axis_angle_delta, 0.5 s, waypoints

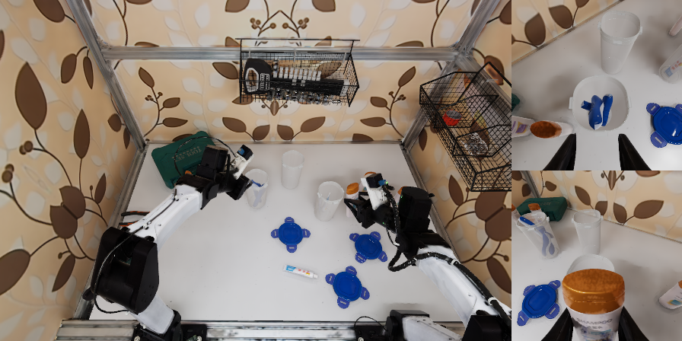R 341 -220 181, 76 52 -39, 55 -83 -6, 41. L 411 106 179, 56 -50 -66, -66 -75 0, 39. Camera -119 61 887, 63 1 -78, 0 -100 -1

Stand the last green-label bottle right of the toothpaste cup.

right position: 5.3 -4.1 -0.8; rotation: 0.32 -0.94 0.14 21.3; gripper: 3.4
left gripper: 3.9
